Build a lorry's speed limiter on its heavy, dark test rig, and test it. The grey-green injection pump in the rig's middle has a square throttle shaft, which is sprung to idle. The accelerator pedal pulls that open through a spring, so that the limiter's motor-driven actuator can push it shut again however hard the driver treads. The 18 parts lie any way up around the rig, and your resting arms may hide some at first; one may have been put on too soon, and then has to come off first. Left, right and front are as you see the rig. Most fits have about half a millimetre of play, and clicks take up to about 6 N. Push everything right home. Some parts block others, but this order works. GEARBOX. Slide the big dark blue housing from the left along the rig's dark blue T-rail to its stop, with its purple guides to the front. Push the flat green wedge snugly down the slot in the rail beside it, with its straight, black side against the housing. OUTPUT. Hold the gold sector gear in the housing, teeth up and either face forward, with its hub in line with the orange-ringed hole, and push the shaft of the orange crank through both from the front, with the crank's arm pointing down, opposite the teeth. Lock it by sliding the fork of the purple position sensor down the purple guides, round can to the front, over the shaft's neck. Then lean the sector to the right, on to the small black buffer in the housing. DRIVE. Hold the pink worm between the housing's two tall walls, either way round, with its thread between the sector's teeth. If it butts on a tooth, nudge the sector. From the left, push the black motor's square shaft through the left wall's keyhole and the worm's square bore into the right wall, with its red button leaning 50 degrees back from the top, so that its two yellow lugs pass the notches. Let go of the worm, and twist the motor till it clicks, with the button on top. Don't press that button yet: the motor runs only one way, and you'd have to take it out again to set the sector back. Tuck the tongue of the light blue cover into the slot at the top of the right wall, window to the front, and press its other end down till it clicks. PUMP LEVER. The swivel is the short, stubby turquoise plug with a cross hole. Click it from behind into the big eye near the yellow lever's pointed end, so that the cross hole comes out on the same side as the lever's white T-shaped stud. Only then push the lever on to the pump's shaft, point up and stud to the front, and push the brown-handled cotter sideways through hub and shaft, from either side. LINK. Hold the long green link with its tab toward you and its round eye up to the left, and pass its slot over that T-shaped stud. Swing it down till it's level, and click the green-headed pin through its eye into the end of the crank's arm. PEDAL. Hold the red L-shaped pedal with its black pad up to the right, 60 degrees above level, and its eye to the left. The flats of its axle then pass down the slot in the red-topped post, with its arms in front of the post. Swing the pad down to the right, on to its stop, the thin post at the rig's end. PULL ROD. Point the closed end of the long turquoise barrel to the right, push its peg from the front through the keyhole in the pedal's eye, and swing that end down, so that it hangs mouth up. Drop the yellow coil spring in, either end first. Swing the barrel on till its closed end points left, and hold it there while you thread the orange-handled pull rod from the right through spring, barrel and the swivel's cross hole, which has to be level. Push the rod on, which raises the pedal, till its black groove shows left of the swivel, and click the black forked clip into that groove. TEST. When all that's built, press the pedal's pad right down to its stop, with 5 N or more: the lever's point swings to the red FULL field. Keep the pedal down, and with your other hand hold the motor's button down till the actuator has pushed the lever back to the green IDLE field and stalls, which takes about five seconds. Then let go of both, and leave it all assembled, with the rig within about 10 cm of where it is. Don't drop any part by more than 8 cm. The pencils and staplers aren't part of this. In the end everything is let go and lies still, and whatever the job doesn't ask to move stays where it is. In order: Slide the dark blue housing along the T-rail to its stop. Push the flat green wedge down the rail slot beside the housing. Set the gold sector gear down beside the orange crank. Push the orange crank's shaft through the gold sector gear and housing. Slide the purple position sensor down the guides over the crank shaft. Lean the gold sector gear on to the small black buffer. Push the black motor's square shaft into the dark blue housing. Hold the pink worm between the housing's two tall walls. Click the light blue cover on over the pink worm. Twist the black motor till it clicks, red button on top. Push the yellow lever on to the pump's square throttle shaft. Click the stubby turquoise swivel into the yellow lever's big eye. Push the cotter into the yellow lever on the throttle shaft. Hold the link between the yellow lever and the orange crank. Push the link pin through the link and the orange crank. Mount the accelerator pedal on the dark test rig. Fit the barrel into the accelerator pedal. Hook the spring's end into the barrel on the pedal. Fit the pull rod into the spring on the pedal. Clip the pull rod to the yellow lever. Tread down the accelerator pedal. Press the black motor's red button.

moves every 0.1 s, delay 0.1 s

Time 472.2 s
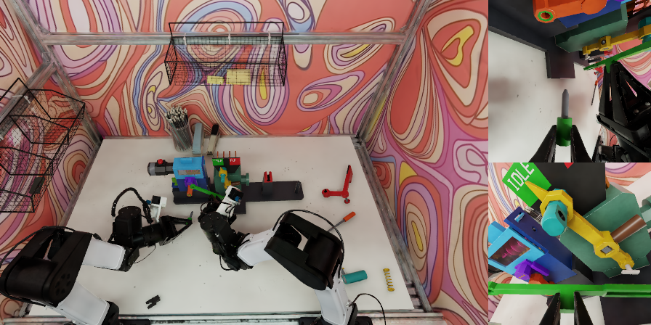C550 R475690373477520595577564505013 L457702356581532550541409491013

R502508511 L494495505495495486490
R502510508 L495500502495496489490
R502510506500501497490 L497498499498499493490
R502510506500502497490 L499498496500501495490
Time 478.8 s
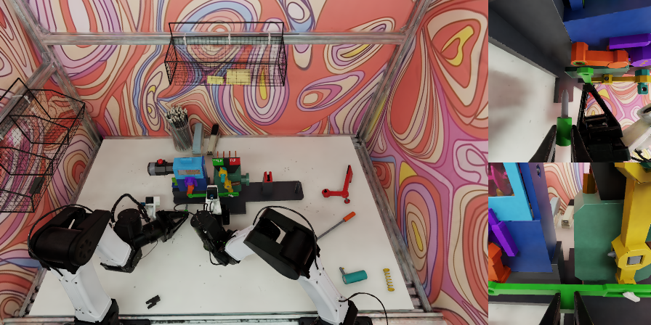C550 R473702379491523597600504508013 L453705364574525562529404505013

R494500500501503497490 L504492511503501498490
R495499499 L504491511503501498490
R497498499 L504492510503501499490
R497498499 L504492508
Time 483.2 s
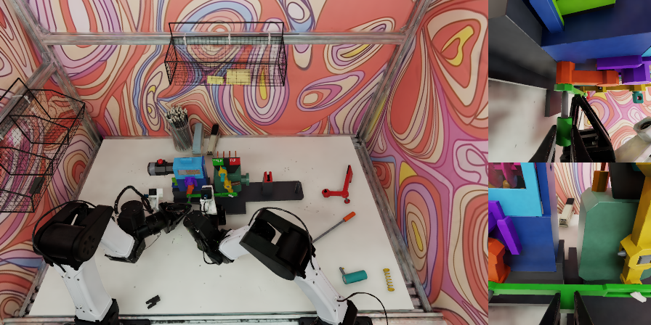C550 R471702379496524597600499505013 L454703370575523562527404502013

hold
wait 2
L500500500
L500500501
L499500502
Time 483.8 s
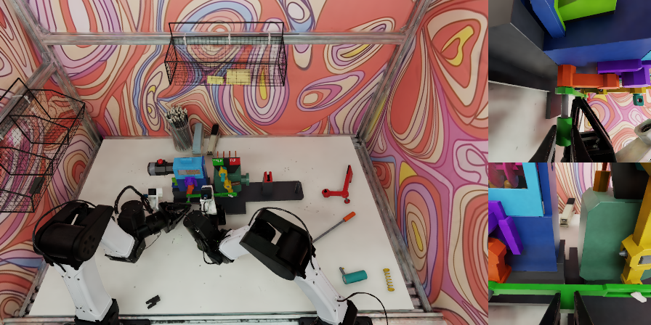C550 R471702379495524597600499505013 L454703371575523563528404502013

L500500503500499499490
L500499505
L500499506
L499499508500499500490
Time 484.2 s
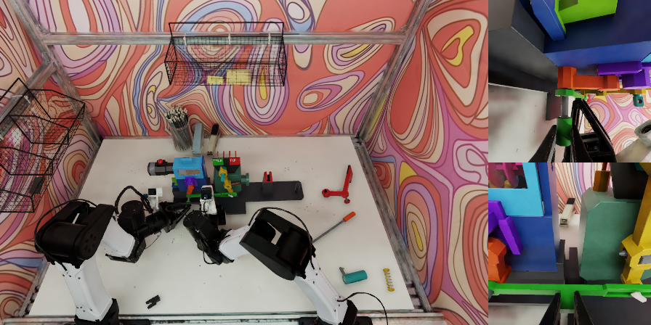C550 R471702379495524597600499505013 L454703371574522563527404502013

L500500509
L500500507
L500500507
L500501507
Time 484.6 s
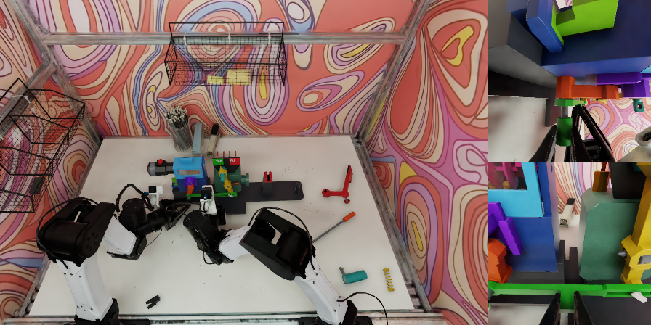C550 R471702379495524597600500505013 L454703374574522564527404501013

L500501507500500500490
L500500508
L500500508
L500500507
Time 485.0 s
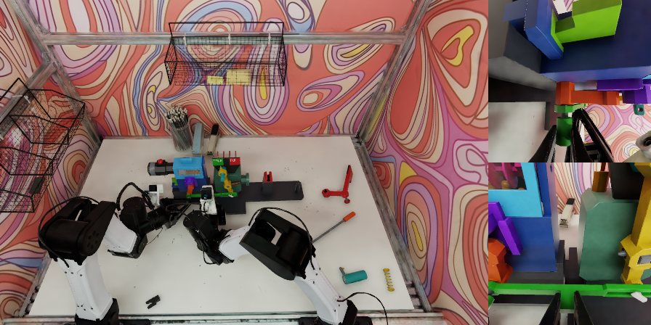C550 R471702379496524597600500505013 L454703375574521564527404501013

L500500505
L500500503
L500500502
L500500502
L500500502
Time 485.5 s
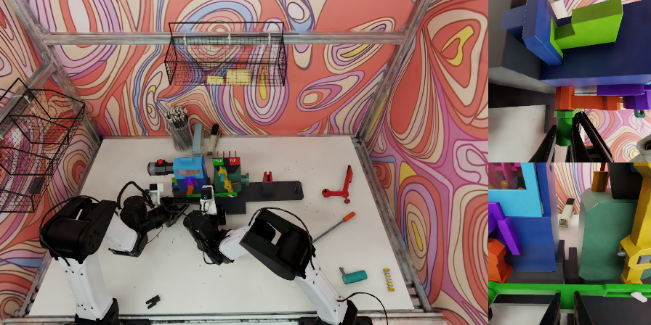C550 R471702379496524597600500505013 L454703376574521564527404501013

hold
hold
hold
hold
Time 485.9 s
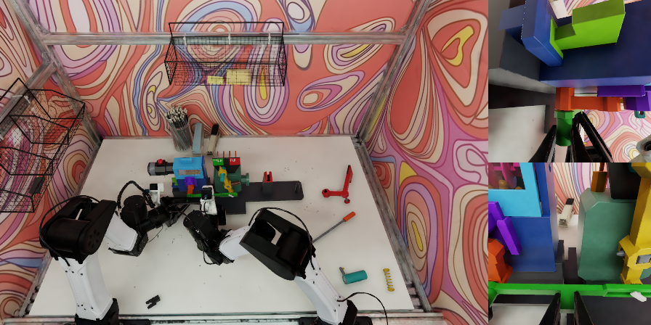C550 R471702379496524597600500504013 L454703377574522564527404501013

hold
L495496507502496500490
L491492514504493501490
L488489518505492501490
L486485523507490501490
L487486521507491501490
L488486518507492501490
L493490512505495500490
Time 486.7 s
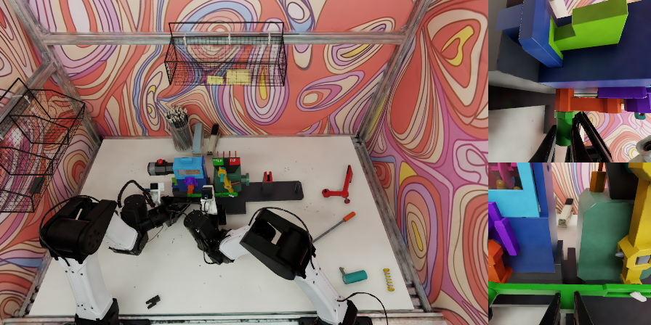C550 R472702379496524597600499504013 L454703377574522563527404501013

L498494505503498500490
L500497502501499500490
L502501498500501500490
L502501498
L502500499
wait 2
R501500501500501500514 L500500499500500500514
R504501502500502500509 L500500499500500500509
R504500502500502500506 L501500499500500500507
R510501505500504500500 L500502497
R512500500500505501500 L495502492
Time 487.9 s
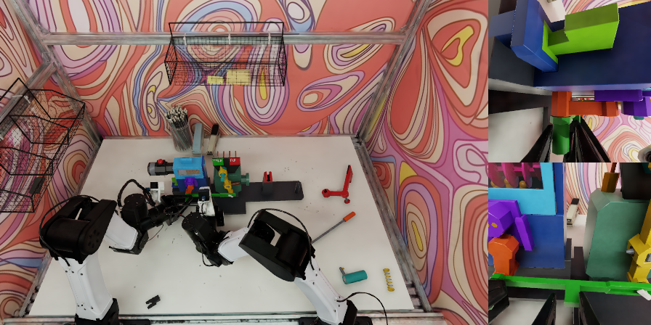C550 R469702378493524597600499507022 L454702377574521563527404500022

R512499494500505501500 L490501489
R512498486500505501500 L488499484
R513497482500506501500 L485494484
R513499483499506501500 L485492484
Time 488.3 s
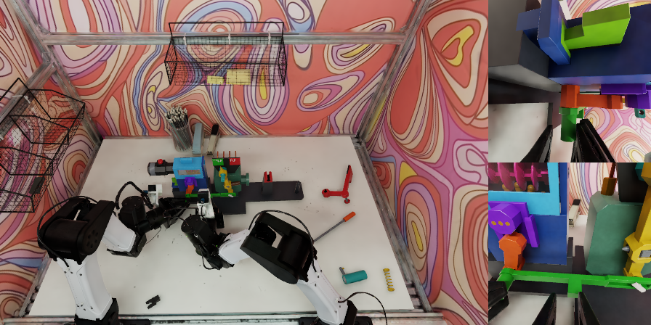C550 R468701374491523597600499510021 L452703375574522564527404503022

R518500489499508500500 L487492485
R522505499499509499500 L494494488
R524508504499510498500 L498497490
R523511507499510498500 L502499491
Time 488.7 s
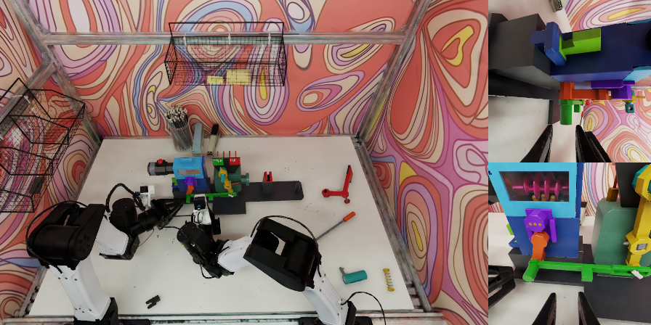C550 R466697368487523597599502513021 L448701373573521565527404501022

R522510507499510498500 L501500491
R522510507499509498500 L501499492
R522510507499509498500 L501499492
R519509507499508498500 L501499494
